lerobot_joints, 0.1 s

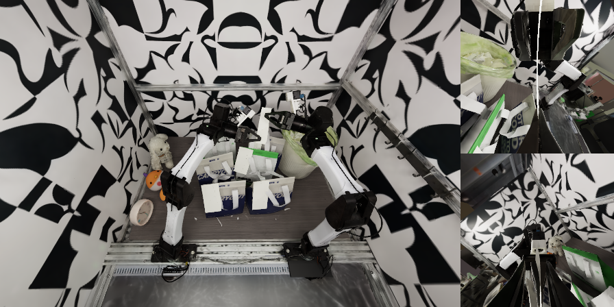R joints 7 95 94 17 -66 52, 402 -101 486, 28 95 11, 79 -16 -59, 31. L joints -27 121 132 -35 76 -11, 356 -67 404, -28 -96 -10, -80 17 58, 0. Camera -118 61 893, 63 -2 -78, -1 -100 1
{"right_j1.pos": 7.2, "right_j2.pos": 94.6, "right_j3.pos": 93.7, "right_j4.pos": 17.4, "right_j5.pos": -65.5, "right_j6.pos": 52.1, "right_grip.pos": 33, "left_j1.pos": -27.0, "left_j2.pos": 121.4, "left_j3.pos": 131.9, "left_j4.pos": -34.7, "left_j5.pos": 76.5, "left_j6.pos": -10.7, "left_grip.pos": 0}

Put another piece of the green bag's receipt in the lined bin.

{"right_j1.pos": 7.1, "right_j2.pos": 95.5, "right_j3.pos": 94.7, "right_j4.pos": 17.0, "right_j5.pos": -64.4, "right_j6.pos": 51.1, "right_grip.pos": 0, "left_j1.pos": -27.0, "left_j2.pos": 121.6, "left_j3.pos": 132.3, "left_j4.pos": -35.1, "left_j5.pos": 76.6, "left_j6.pos": -10.3, "left_grip.pos": 0}
